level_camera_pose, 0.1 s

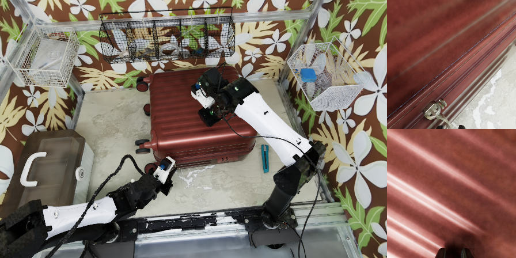R 43 629 442, -23 92 32, 78 -3 62, 11. L -93 773 300, 53 41 74, 79 8 -61, 9. Camera 888, -1 85 53, 100 2 0
R511657360477592532578497562011 L477693325553541574579508439009

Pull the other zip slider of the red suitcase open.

R513663357483596522579499562011 L477692326553540575579508440000
